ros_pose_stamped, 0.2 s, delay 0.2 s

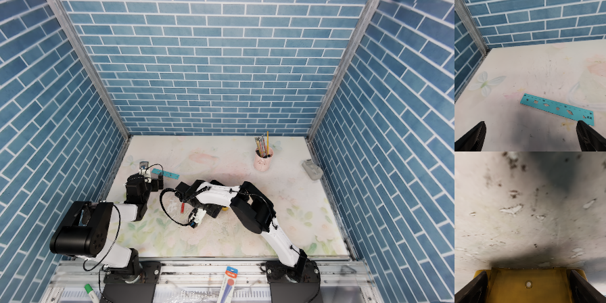R 277 20 23, 33 -24 -91, 58 81 0, 87. L 389 315 112, 92 11 -36, 7 -99 -12, 92. Camera -135 -42 899, 65 -1 -76, -1 -100 1
right_pose: {position: {x: 0.2773, y: 0.0203, z: 0.0226}, orientation: {x: 0.300, y: 0.931, z: -0.063, w: 0.198}}
right_gripper: {position: 0.0867}
left_pose: {position: {x: 0.3894, y: 0.3149, z: 0.1120}, orientation: {x: -0.826, y: 0.003, z: -0.560, w: 0.072}}
left_gripper: {position: 0.0922}

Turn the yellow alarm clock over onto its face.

right_pose: {position: {x: 0.2842, y: 0.0136, z: 0.0181}, orientation: {x: 0.295, y: 0.932, z: -0.061, w: 0.202}}
right_gripper: {position: 0.0922}
left_pose: {position: {x: 0.3894, y: 0.3150, z: 0.1121}, orientation: {x: -0.825, y: 0.003, z: -0.560, w: 0.072}}
